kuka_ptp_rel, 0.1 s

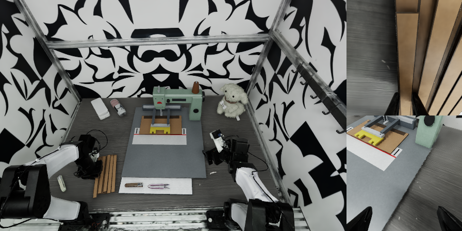R joints -8 61 22 -2 -29 -22, 295 -261 105, 71 39 -59, 48 -88 0, 89. L joints 2 83 41 -51 0 -8, 194 305 30, -7 -1 -100, 14 -99 0, 15. Camera -132 -77 875, 64 0 -77, -2 -100 -2

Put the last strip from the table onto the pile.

R: GRIP(89.6)
L: PTP_REL {A1 0.02, A2 -0.09, A3 -0.06, A4 0.05, A5 0.03, A6 0.01}
L: GRIP(11.1)
